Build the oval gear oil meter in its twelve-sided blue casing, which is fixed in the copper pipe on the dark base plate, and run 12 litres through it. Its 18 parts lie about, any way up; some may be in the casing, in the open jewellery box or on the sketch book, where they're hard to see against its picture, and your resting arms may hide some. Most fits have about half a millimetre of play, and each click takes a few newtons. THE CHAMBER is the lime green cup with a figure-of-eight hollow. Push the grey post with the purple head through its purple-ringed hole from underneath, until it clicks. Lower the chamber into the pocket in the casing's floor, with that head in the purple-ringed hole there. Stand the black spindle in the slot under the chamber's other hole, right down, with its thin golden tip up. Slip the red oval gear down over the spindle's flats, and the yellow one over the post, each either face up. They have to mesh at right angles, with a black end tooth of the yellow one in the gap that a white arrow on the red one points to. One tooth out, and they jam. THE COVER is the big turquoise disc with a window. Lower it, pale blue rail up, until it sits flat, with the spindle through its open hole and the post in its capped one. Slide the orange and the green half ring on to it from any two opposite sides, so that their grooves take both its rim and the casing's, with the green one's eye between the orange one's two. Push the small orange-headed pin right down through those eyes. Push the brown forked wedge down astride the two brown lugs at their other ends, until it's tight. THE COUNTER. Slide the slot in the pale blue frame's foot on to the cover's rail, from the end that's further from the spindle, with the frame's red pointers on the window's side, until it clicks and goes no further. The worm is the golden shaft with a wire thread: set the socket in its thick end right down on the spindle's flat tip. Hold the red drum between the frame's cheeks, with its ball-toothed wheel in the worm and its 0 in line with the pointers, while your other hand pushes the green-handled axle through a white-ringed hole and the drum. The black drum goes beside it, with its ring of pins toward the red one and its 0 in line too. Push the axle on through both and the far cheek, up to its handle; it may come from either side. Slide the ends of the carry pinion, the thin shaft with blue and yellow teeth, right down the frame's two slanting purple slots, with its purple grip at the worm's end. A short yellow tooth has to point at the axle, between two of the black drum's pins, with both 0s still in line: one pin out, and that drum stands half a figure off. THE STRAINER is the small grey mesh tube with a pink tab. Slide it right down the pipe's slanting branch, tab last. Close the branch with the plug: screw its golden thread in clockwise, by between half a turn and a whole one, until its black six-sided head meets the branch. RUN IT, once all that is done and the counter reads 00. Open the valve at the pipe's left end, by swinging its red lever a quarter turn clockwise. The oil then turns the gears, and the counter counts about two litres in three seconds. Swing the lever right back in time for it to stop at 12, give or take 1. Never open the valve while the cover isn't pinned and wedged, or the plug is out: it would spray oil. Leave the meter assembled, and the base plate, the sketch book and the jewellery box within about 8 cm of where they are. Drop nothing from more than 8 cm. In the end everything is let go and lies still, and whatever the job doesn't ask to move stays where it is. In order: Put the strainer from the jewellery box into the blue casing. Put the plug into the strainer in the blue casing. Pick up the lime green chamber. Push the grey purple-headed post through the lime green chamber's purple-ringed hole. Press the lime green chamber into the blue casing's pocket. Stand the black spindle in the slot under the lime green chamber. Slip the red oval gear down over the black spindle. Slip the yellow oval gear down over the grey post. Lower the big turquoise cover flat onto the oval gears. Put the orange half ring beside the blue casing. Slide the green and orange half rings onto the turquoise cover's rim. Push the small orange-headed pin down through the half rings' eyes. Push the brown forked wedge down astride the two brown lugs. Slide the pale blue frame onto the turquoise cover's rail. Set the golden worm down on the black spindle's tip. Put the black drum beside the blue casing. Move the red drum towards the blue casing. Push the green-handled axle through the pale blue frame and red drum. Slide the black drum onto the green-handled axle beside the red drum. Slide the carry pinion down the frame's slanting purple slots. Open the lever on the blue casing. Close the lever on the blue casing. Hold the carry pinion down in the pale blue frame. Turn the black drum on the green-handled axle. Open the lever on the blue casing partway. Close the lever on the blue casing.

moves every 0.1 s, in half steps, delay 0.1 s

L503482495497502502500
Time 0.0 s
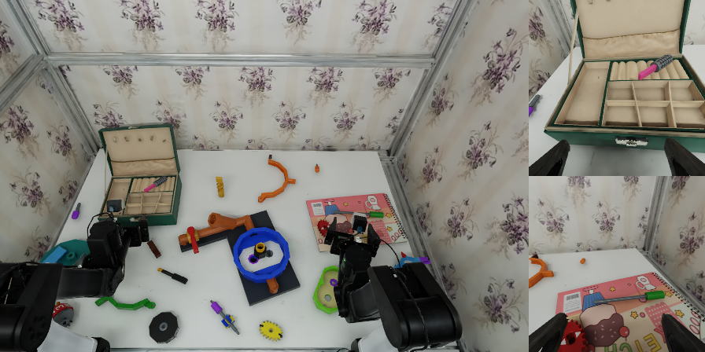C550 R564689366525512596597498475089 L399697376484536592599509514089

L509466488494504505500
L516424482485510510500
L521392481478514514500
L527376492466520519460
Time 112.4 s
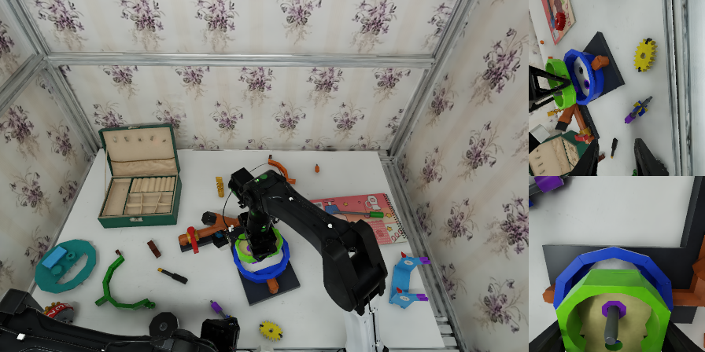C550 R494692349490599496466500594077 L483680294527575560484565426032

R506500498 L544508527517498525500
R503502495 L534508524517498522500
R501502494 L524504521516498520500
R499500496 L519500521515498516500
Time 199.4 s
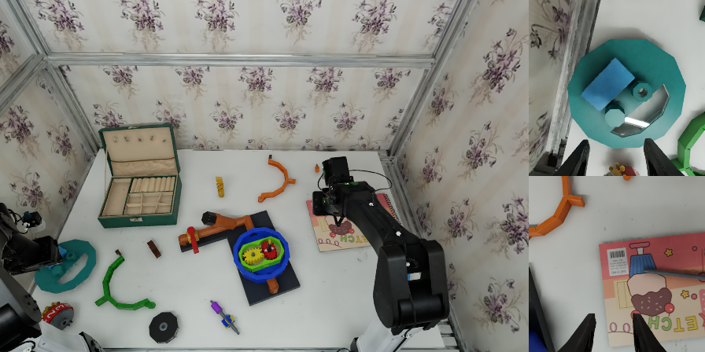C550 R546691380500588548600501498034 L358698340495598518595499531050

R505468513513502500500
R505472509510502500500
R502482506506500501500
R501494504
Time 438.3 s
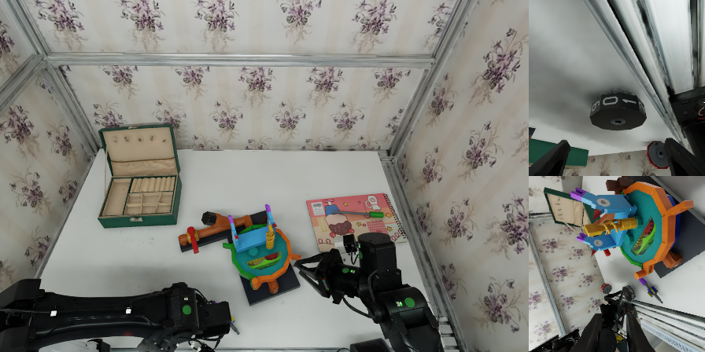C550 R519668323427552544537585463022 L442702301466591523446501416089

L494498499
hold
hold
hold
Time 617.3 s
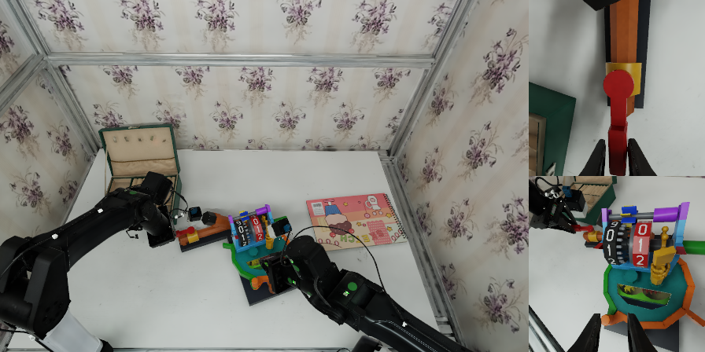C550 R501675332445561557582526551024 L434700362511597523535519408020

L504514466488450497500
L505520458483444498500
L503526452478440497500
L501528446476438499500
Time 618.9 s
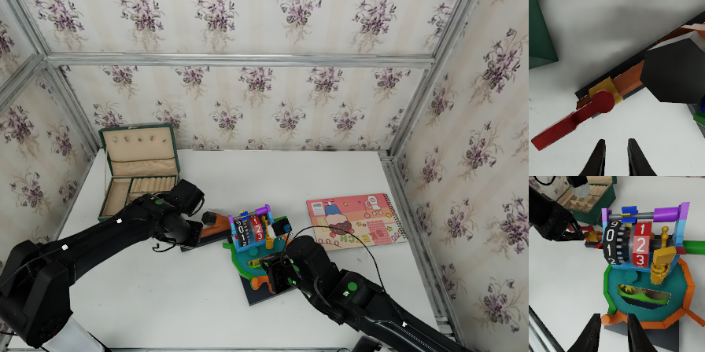C550 R501675332445561557582526551024 L449697357505596528599500483020

L496536462474438505500
L487536464475454510500
L486536465473458511500
L484536467474460513500
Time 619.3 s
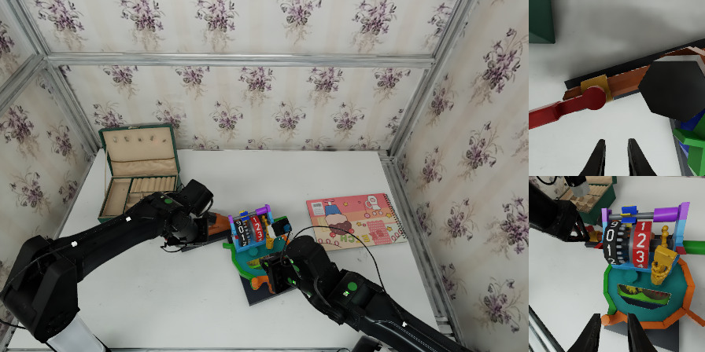C550 R501675332445561557582526551024 L453697357504596527599493508020

L486536465474462513500
L486536465476460511500
L486536465476458511500
L485536468477460513500
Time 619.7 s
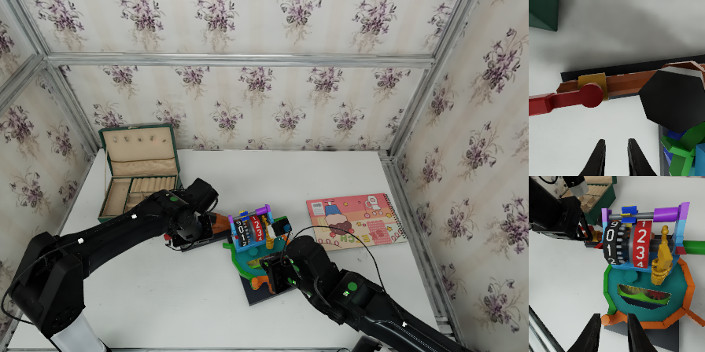C550 R501675332445561557582526551024 L455696357504596527596489525020

L481536466477470516500
L474538464476480519500
L468538462475488520500
L468538462475492520500
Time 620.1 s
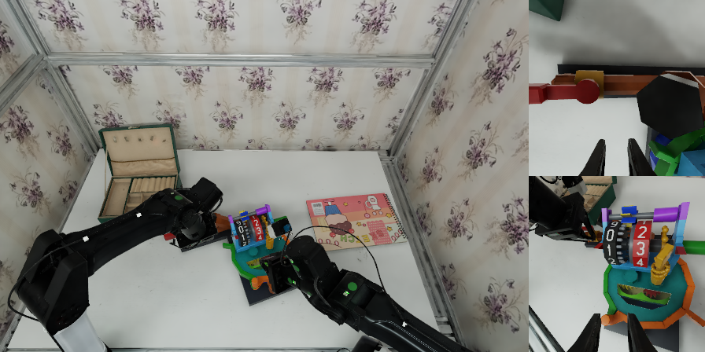C550 R501675332445561557582526551024 L457696358503596527592487537020

L469538463476496521500
L469538463478496520500
L471532467479498519500
L474520470483500514500
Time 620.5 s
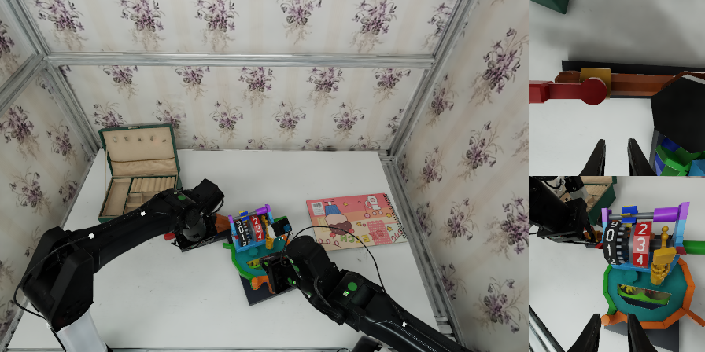C550 R501675332445561557582526551024 L456699356499597523592491539020

L480510475487500510500
L486504483492500506500
L491502489495500504500
L496502495
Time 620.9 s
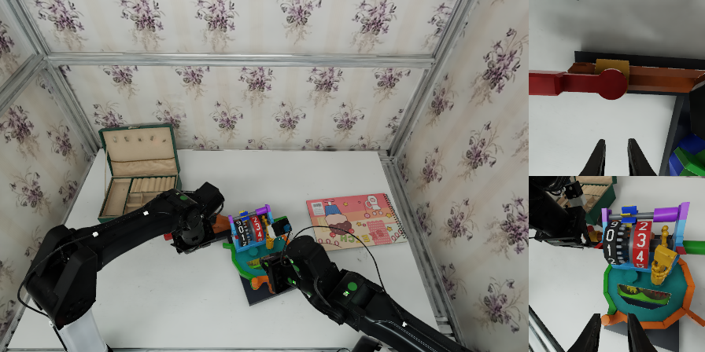C550 R501675332445561557582526551024 L454701353495598517592498540020

hold
hold
hold
hold
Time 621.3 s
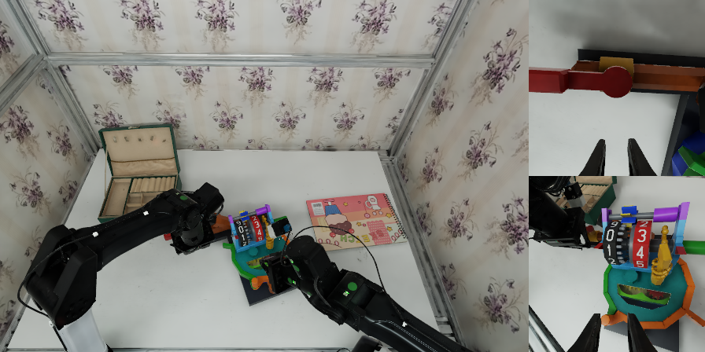C550 R501675332445561557582526551024 L453701353494599516592499540020

hold
L496500501500508500517
L492500499500516503517
L492500499501514502509
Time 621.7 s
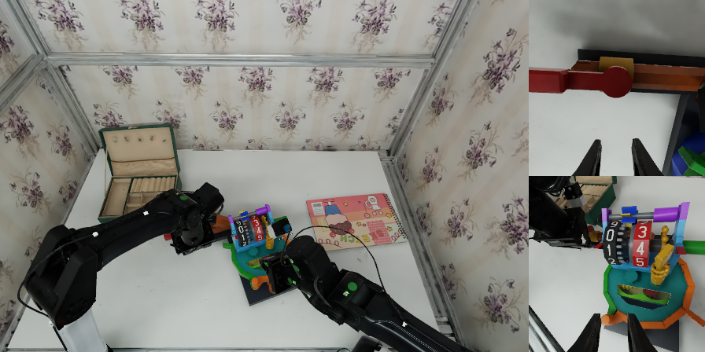C550 R501675332445561557582526551024 L453701353494599516592499539032

L493502498501512502500
L496486495500508500500
L499470493
L501454492
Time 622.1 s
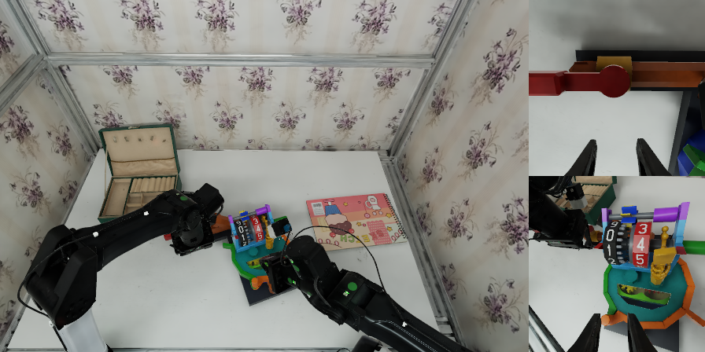C550 R501675332445561557582526551024 L453701352494599515594501535036

L502440493
L502432493
L501432489
L497446487
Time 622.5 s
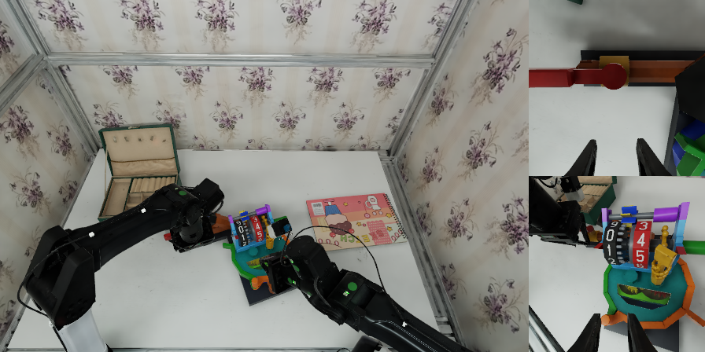C550 R501675332445561557582526551024 L453696352493599515594501534036

L497460490
L495472491
L498476494
L500476497505502496500
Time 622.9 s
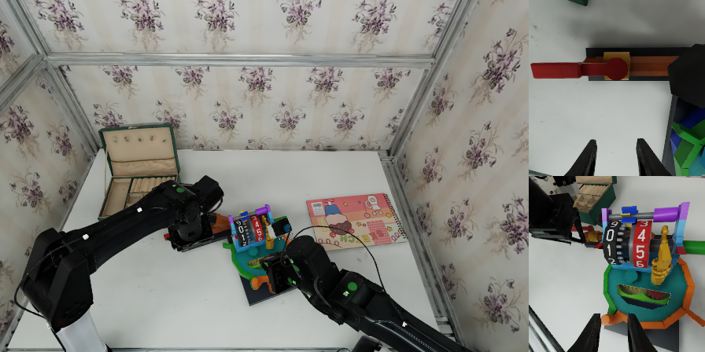C550 R501675332445561557582526551024 L453693351493599514594502534036

L502476499506502495500
L503478500505502496500
L503484500
L503494500
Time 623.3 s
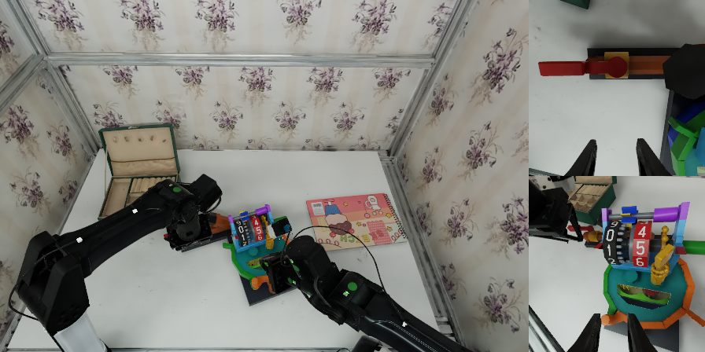C550 R501675332445561557582526551024 L453690351494599516594500534036

hold
hold
hold
hold
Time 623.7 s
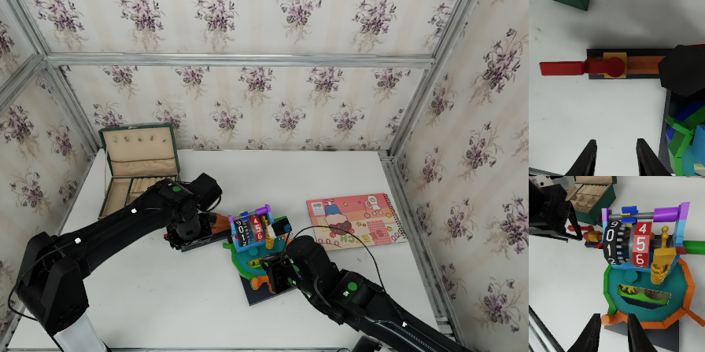C550 R501675332445561557582526551024 L453690351494598516594500533036

hold
hold
hold
hold
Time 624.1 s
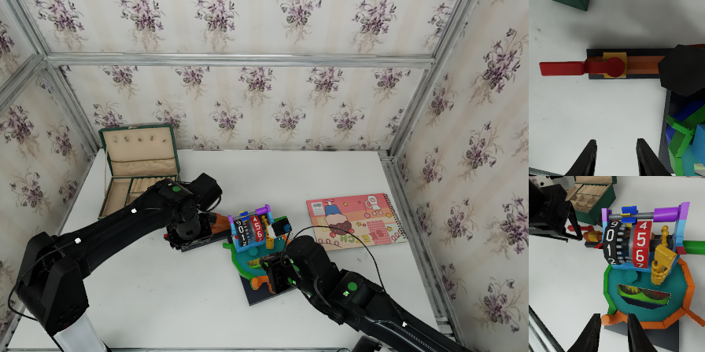C550 R501675332445561557582526551024 L453690351494598517594500533036

hold
hold
hold
hold
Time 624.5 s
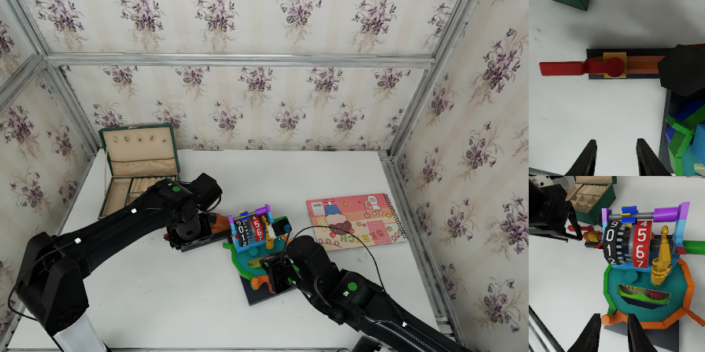C550 R501675332445561557582526551024 L453690351494598517594500533036

hold
hold
hold
hold
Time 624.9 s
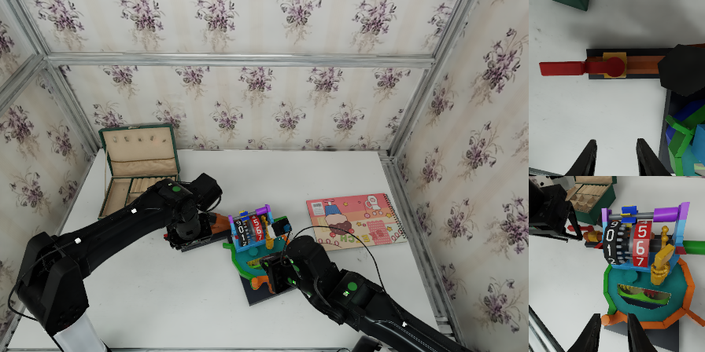C550 R501675332445561557582526551024 L453690351494598517594500533036

hold
hold
hold
hold
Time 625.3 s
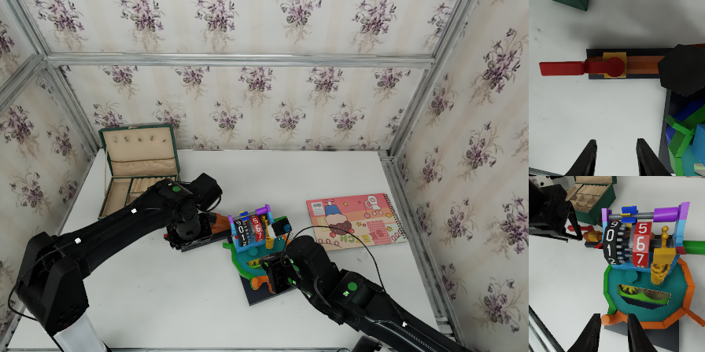C550 R501675332445561557582526551024 L453690351494598517594500533036

hold
hold
hold
hold
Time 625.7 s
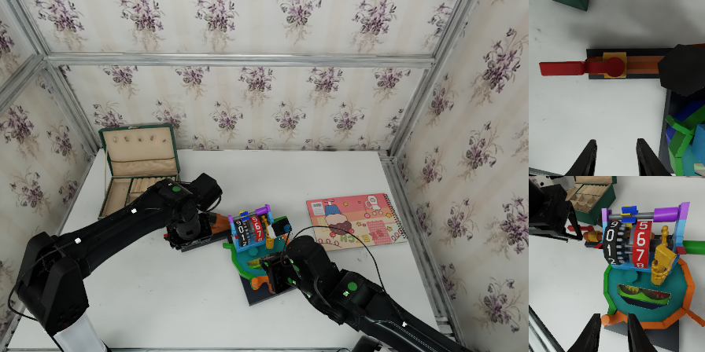C550 R501675332445561557582526551024 L453690351494598517594500533036

hold
hold
hold
hold
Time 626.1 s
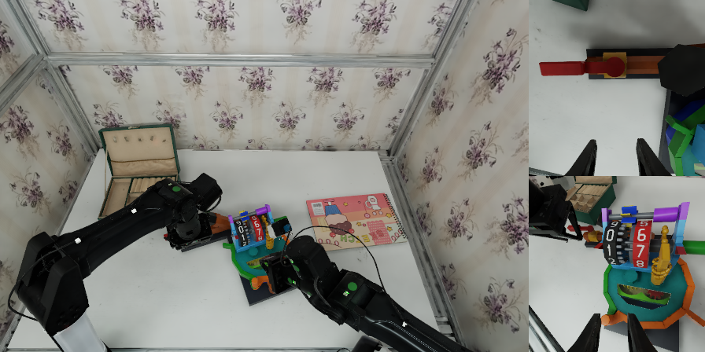C550 R501675332445561557582526551024 L453690351494598517594500533036

hold
hold
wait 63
L489500506500516500500
L477500513500532500500
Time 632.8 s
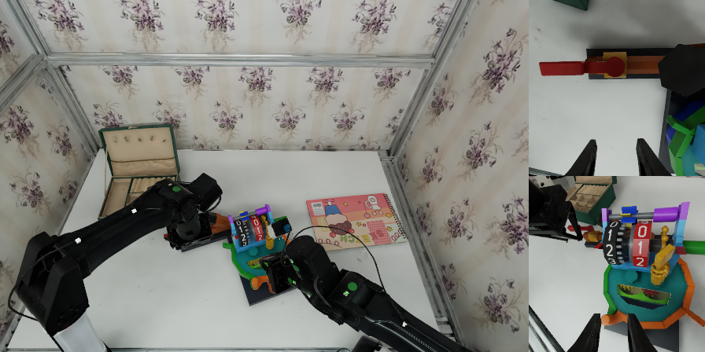C550 R501675332445561557582526551024 L453690351494598516595500532036

L471498515502546499500
L467490523503552498500
L471482525506558495500
L476474524509560493500
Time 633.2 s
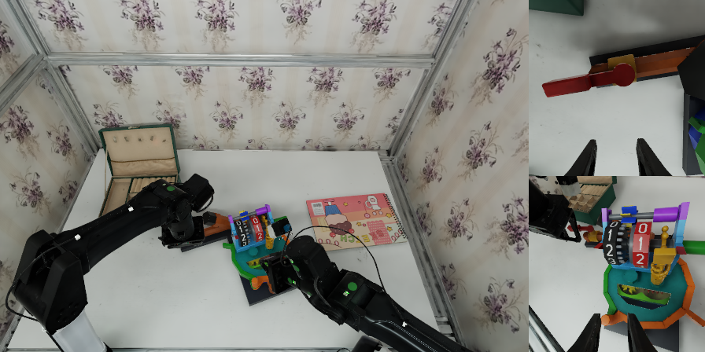C550 R501675332445561557582526551024 L448693352494599513599504514036

L477474523509562493500
L476474521509562493500
L477476523509564493500
L477478523508564491500
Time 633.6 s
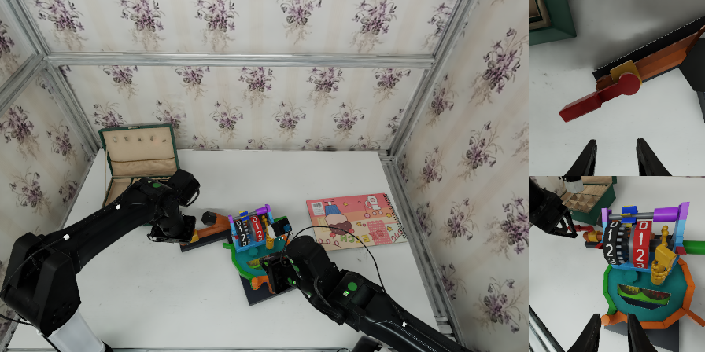C550 R501675332445561557582526551024 L442693355499599514599503486036

L477476523508564491500
L477476523509564493500
L479476522509564493500
L479476522509564493500
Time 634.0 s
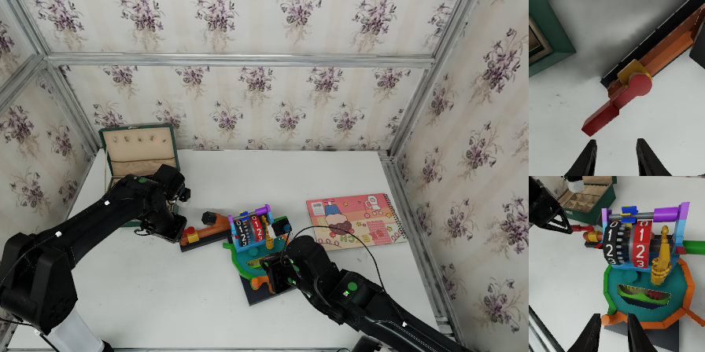C550 R501675332445561557582526551024 L437693358504599512591502459036

L479478522509564493500
L477478523508564494500
L489478519507564492500
L501478514507564492500
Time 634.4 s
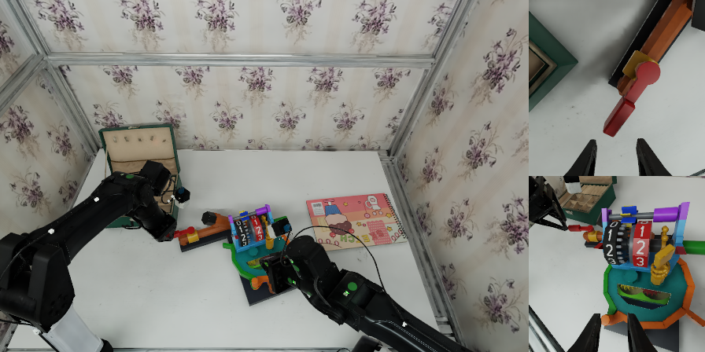C550 R501675332445561557582526551024 L431693360508599511576501435036

L510480510505564493500
L512482506504562492500
L511482507502560493500
L508482507502560493500
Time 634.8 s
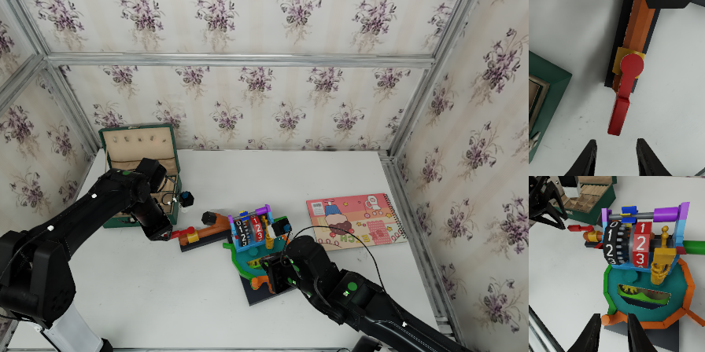C550 R501675332445561557582526551024 L431693360511599508553501415036

L512498509504544492500
L515514506504528492500
L515514506504514492500
L513520507502508493500
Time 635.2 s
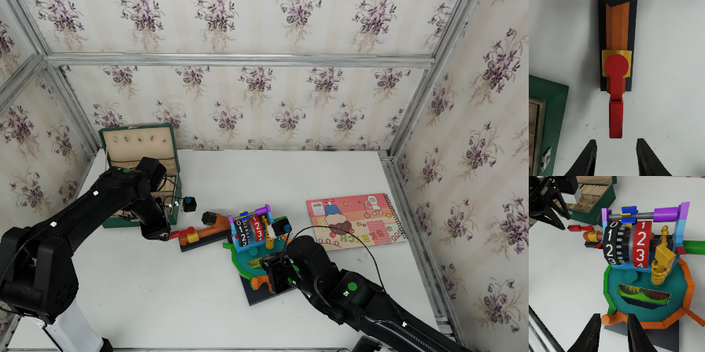C550 R501675332445561557582526551024 L431694360513599505535501406036

L516520510501504492500
L516520510504502492500
L515518509504502492500
L515514509504502492500
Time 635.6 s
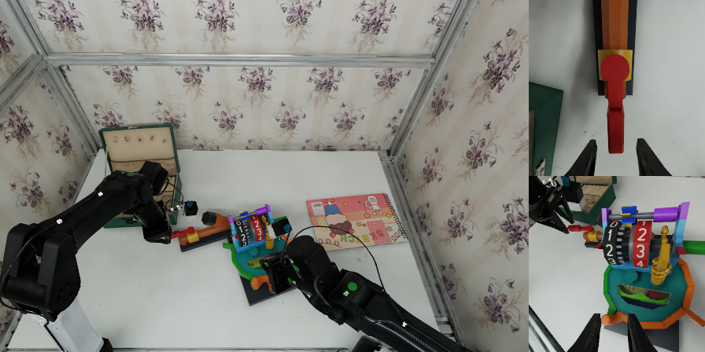C550 R501675332445561557582526551024 L431698361512599504534500406036

L517510512504502492500
L516508510504502492500
L516510508503502490500
L515510506501502492500
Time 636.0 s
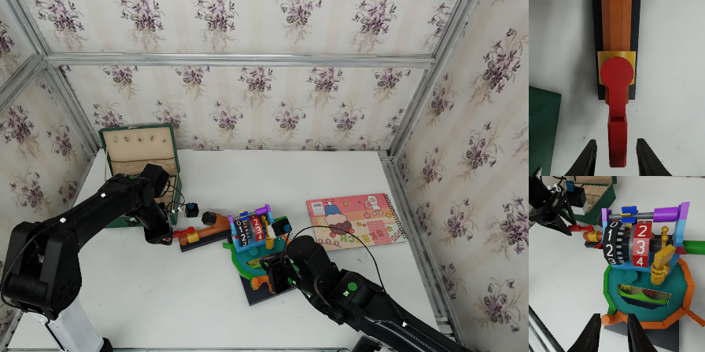C550 R501675332445561557582526551024 L432701361513599505534501406036

L515506506501502492500
L515502506501502492500
L515498503504502492479
L515496503502502493479
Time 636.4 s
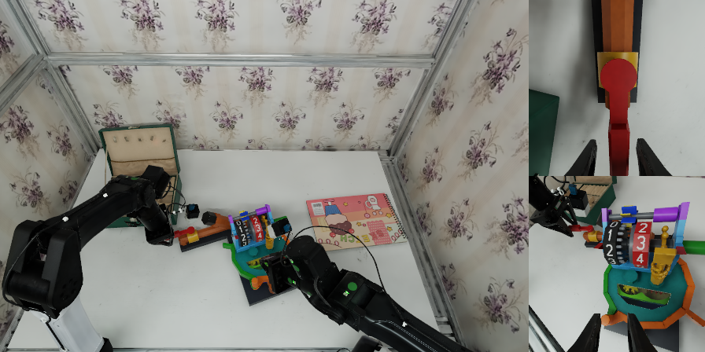C550 R501675332445561557582526551024 L432702361513599505534500406031

L514496502501500492489
L514492505502500493500
L509492505503500495500
L505492503
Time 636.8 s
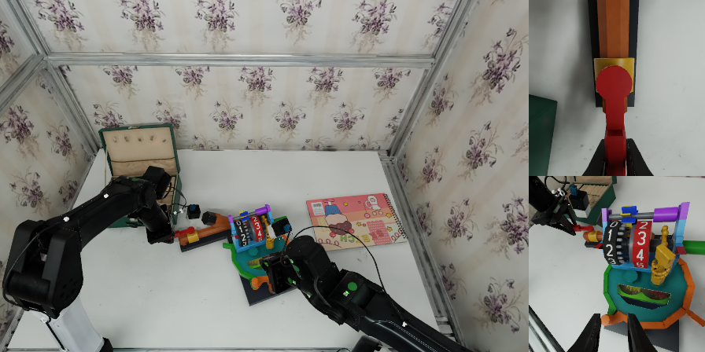C550 R501675332445561557582526551024 L433703361515599505533500406016

L502494503
L501494502
L500494503
L498494501
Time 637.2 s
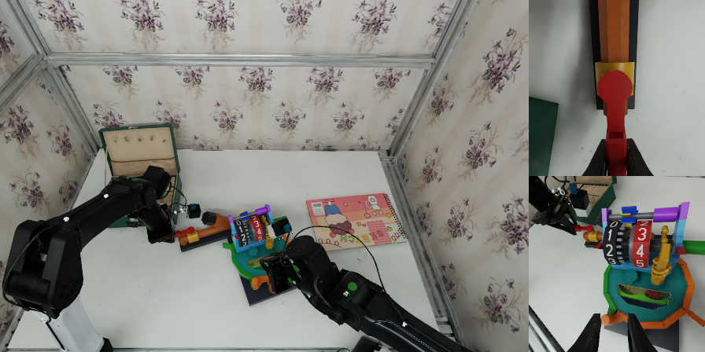C550 R501675332445561557582526551024 L434702362516599505533500406016

L498494501
L498494501
L498494501
L498496501
